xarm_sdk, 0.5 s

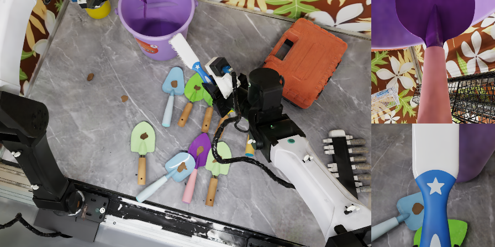R 398 7 150, 45 75 -49, 86 -51 1, 22. L 526 239 286, 46 -73 -50, 89 37 27, 25. Camera 146 3 756, 21 6 -98, 25 -97 0
right.set_servo_cartesian([398.2, 6.9, 149.8, 179.1, -60.5, 59.9])
right.set_gripper_position(198)
left.set_servo_cartesian([525.7, 239.1, 286.2, 151.7, 55.2, 88.9])
left.set_gripper_position(224)

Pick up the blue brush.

right.set_servo_cartesian([397.5, 6.2, 148.5, 179.6, -60.1, 59.5])
right.set_gripper_position(0)
left.set_servo_cartesian([546.2, 231.0, 219.7, 164.3, 48.9, 99.9])
left.set_gripper_position(0)
